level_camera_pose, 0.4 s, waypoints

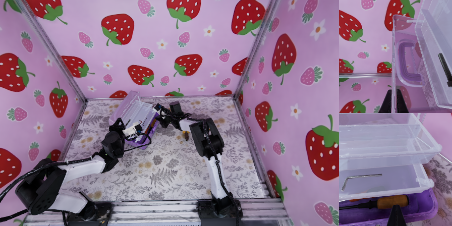R -106 814 613, -77 47 42, 47 -2 88, 0. L -285 676 500, -16 5 99, 4 100 -4, 7. Camera 900, -3 78 63, 100 3 0
R474703403423547542547498588000 L429669375484505599504600496007

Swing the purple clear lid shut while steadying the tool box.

R474705403423550541547500588000 L440674370486505599469595491000
